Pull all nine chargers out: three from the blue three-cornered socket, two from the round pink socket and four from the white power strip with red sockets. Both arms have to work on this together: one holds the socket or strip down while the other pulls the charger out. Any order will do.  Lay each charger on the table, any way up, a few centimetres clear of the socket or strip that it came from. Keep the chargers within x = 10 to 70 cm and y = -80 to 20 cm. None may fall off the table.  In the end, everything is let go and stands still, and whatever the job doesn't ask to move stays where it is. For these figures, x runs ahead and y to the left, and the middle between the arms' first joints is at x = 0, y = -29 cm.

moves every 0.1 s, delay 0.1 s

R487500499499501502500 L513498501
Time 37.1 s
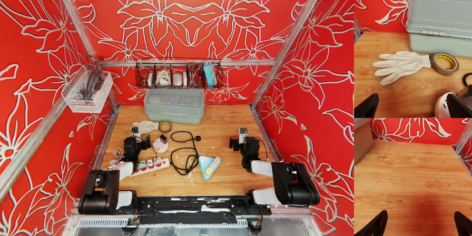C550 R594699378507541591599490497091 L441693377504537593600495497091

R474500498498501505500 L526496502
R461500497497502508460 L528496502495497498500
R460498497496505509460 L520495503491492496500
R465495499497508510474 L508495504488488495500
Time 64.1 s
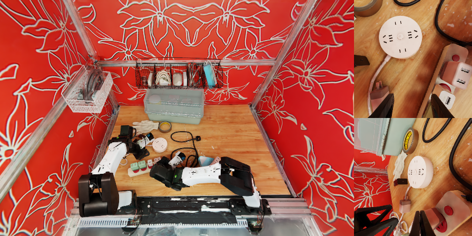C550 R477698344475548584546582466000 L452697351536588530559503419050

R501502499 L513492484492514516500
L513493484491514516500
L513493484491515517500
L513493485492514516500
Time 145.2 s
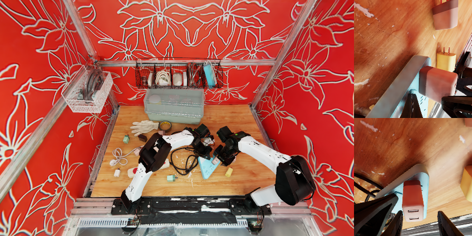C550 R555703339479598499568514428047 L546709345558577474558439446000

R494513511504500502500 L490522498499499507500
R495506510505500502500 L490522498499499507500
R496502508504500502500 L490522498499499506500
R496499506503499501465 L484532496498498511500
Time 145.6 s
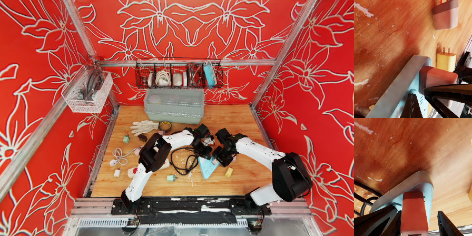C550 R554709340479598500568515428047 L546709345558577474558438446000

R497498505503499501466 L477541494497498515500
R499497503502499500481 L472546493497497519500
R501497500501500499487 L466553492496497522500
R500487501502500501487 L467552492496497522500
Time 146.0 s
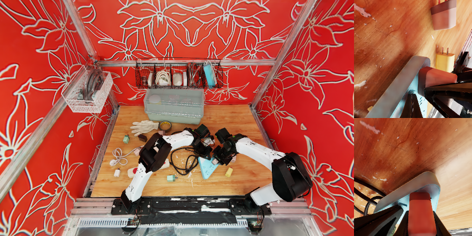C550 R553709341477597501568517429026 L546710344559576473557437447000

R499476501502500502487 L467552492496497521500
R501462499503500502490 L467552492496497521500
R503449497503500502490 L467552492496497521500
R504445498504500501490 L472544495498497519500
R504452498504499501490 L477536498499498515500
R506474495 L482528500500498512500
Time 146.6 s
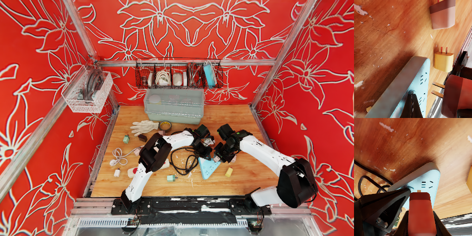C550 R553699341476597503568519429026 L547710344559575472556436447000

R506487493497500498490 L487521501501498509500
R504489497 L490516502501499507500
R502488501 L492512503501499505500
R501489503 L494510503502499504500
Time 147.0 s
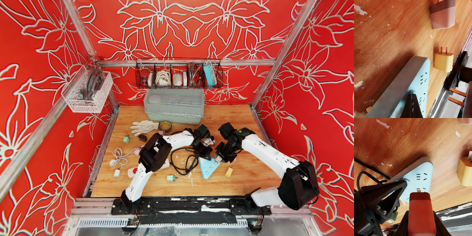C550 R554694338477597500568516429026 L547710344559575472556436447000

R501490504 L495507503502499503500
R500490505503499501490 L496504504502499503500
R500490505503499501490 L497502504502499502500
R500490506503499501490 L498499504502499501500
